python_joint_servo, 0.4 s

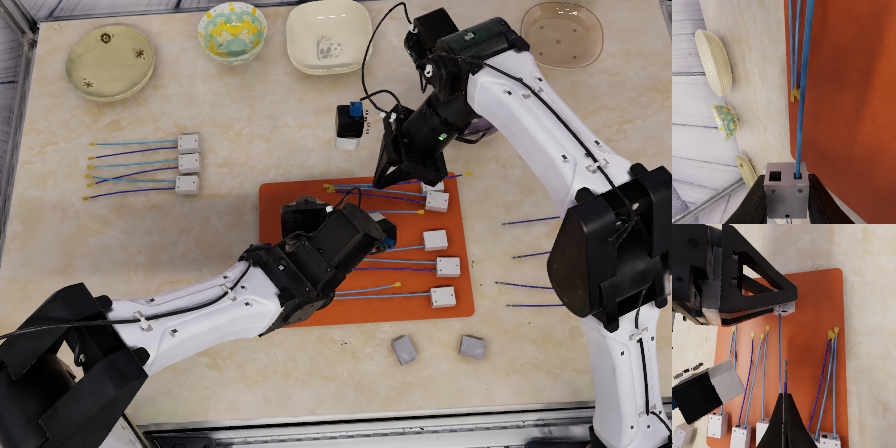R joints 26 133 122 -81 -37 -66, 362 -20 120, -25 53 -81, 97 10 -24, 1. L joints -49 99 51 -10 -40 49, 334 85 74, 78 10 -62, -63 0 -78, 24. Camera 6 12 853, 37 4 -93, 1 -100 -4
right.servo_j([0.452, 2.314, 2.121, -1.408, -0.639, -1.157])
right.gripper.move(0.001)
left.servo_j([-0.849, 1.733, 0.893, -0.171, -0.704, 0.854])
left.gripper.move(0.024)

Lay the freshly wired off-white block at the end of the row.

right.servo_j([0.477, 2.340, 2.105, -1.348, -0.664, -1.120])
right.gripper.move(0.000)
left.servo_j([-0.862, 1.734, 0.923, -0.140, -0.753, 0.831])
left.gripper.move(0.000)
